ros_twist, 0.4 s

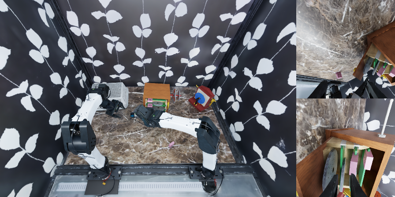R 343 42 162, 78 1 -62, 62 0 78, 22. L 321 224 177, 11 -51 -85, 86 -38 34, 59. Camera -122 56 856, 64 -1 -77, -1 -100 1

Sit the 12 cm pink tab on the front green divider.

right_twist: {linear: {x: -0.196, y: -0.153, z: -0.038}, angular: {x: -0.22, y: 0.84, z: 0.57}}
right_gripper: {position: 0.021}
left_twist: {linear: {x: 0.000, y: 0.000, z: 0.000}, angular: {x: 0.00, y: 0.00, z: 0.00}}
left_gripper: {position: 0.060}
